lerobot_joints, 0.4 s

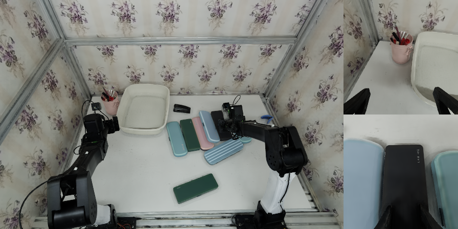R joints 7 113 66 -3 1 0, 484 -233 40, 66 9 -75, 13 -99 0, 35. L joints 8 80 43 13 0 -1, 418 370 177, 90 15 -40, 17 -99 0, 88. Camera -147 67 878, 64 -2 -77, -2 -100 1
{"right_j1.pos": 6.6, "right_j2.pos": 113.1, "right_j3.pos": 66.5, "right_j4.pos": -3.3, "right_j5.pos": 0.6, "right_j6.pos": 0.5, "right_grip.pos": 40, "left_j1.pos": 8.0, "left_j2.pos": 80.0, "left_j3.pos": 43.2, "left_j4.pos": 12.8, "left_j5.pos": -0.5, "left_j6.pos": -0.8, "left_grip.pos": 100}

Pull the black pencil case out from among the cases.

{"right_j1.pos": 7.1, "right_j2.pos": 114.4, "right_j3.pos": 64.6, "right_j4.pos": 1.9, "right_j5.pos": 1.4, "right_j6.pos": 1.7, "right_grip.pos": 38, "left_j1.pos": 8.0, "left_j2.pos": 80.0, "left_j3.pos": 43.2, "left_j4.pos": 12.8, "left_j5.pos": -0.5, "left_j6.pos": -0.8, "left_grip.pos": 100}
